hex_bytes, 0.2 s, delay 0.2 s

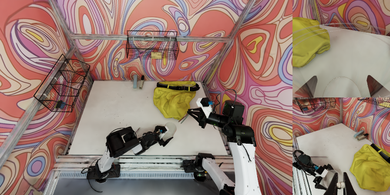R 240 550 321, -74 37 56, 60 0 80, 10. L 164 835 316, 86 19 47, 48 0 -88, 85. Camera 899, 1 80 60, 100 -1 0

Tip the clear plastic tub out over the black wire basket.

7A17628638A77A97D0FFF80C81C8027FD8047F8431
